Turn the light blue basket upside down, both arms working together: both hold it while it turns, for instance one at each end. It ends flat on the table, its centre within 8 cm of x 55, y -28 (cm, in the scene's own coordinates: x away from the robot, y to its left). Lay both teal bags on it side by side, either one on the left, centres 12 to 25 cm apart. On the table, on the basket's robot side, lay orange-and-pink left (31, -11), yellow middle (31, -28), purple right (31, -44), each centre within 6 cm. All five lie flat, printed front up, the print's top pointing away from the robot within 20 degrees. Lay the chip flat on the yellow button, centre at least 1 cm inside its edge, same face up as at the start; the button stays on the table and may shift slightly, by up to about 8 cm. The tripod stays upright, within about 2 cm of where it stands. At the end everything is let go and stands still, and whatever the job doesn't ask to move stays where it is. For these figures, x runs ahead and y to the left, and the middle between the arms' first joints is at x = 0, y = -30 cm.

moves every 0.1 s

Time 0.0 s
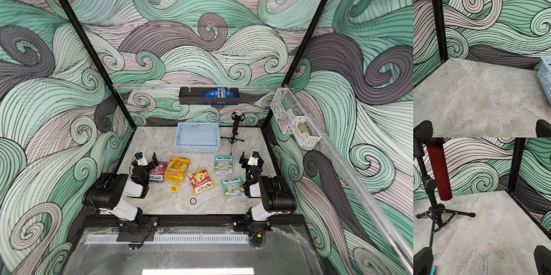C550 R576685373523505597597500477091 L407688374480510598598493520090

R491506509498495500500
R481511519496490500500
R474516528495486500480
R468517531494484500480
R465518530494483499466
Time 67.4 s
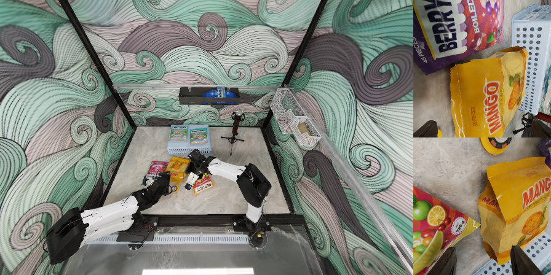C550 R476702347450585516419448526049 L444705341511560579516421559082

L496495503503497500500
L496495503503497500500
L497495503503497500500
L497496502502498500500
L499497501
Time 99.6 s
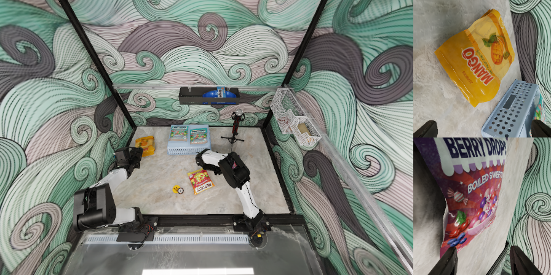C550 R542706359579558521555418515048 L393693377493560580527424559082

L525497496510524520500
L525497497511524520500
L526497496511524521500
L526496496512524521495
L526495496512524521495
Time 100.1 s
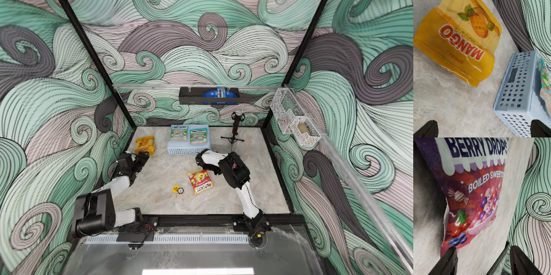C550 R542706359579558521556418515048 L402695373505552585559430539080

L526495496513524521493
L526496495513524521500
L527497494513524521494
L527496494513524521500
L528495493514524521494
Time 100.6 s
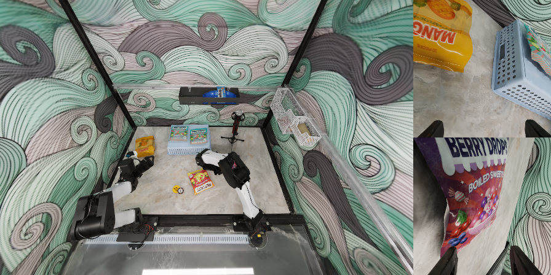C550 R542706359579558521556418516048 L411697369517545587580442514070

L528495493514523521500
L528496492514523520494
L527497492515523520500
L527497491515523520494
L527498491515524520500
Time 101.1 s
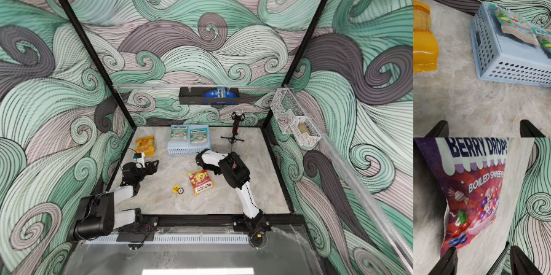C550 R542706359579558521556418516048 L419697366531539587591461485061

L528499491515524520494
L528501490514523520500
L529503488514523519494
L528504488514523519500
L527505488514523519494
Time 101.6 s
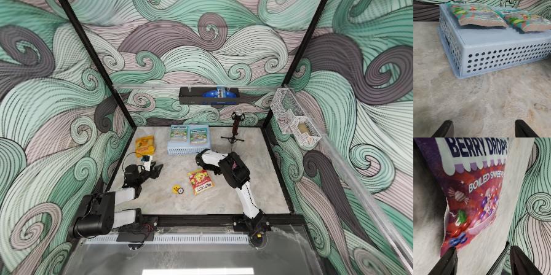C550 R542706359579558521556418516048 L427697363544535583590482460053

L528504488514523519500
L528505487515523518494
L528506486515523518500
L527507485514523518500
L527505485515523518500
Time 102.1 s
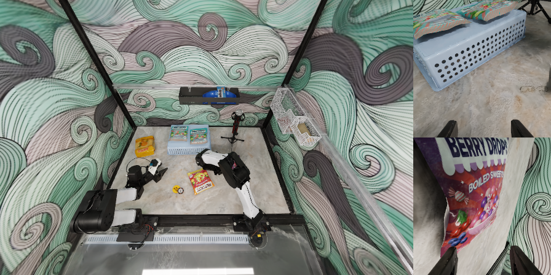C550 R542706359579558521556418516048 L436699359557534575578508438046

L527506485515522517500
L527508484515522517500
L526509484514522516500
L526508484515522516500
L526508484515523516500
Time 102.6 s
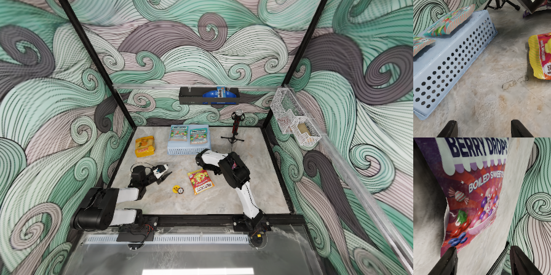C550 R542706359579558521556418516048 L445700354568534564553537424046

L526509484514523516500
L525509484514523516500
L525509486514522515500
L525509486514522515500
L524510486514522515500
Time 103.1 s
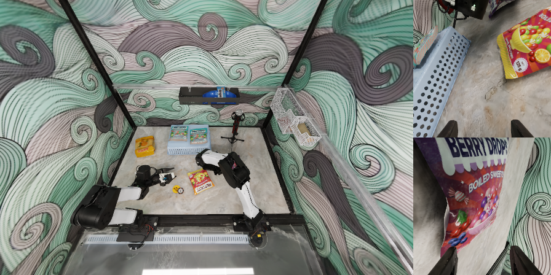C550 R542706359579558521556418516048 L454702349577537552524559423046

L524509486514522514500
L524510485514523514500
L524510484513523514500
L524510484513523514500
L523511484513523514500
